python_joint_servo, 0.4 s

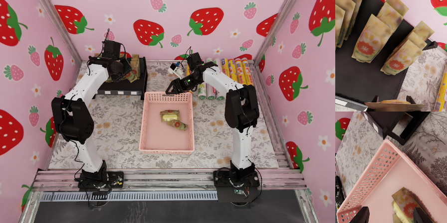R joints 23 121 100 -47 -45 -3, 399 -15 142, 0 76 -65, 56 -53 -63, 54. L joints -11 107 97 -40 -1 -41, 491 214 202, 63 -10 -77, 36 -84 41, 32. Camera -167 -3 889, 51 1 -86, -1 -100 -1
right.servo_j([0.401, 2.104, 1.749, -0.816, -0.781, -0.055])
right.gripper.move(0.054)
left.servo_j([-0.195, 1.860, 1.695, -0.700, -0.022, -0.717])
left.gripper.move(0.032)

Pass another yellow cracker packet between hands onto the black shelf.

right.servo_j([0.392, 2.164, 1.856, -1.099, -0.703, -0.575])
right.gripper.move(0.053)
left.servo_j([-0.168, 1.957, 1.864, -0.899, -0.020, -0.420])
left.gripper.move(0.030)
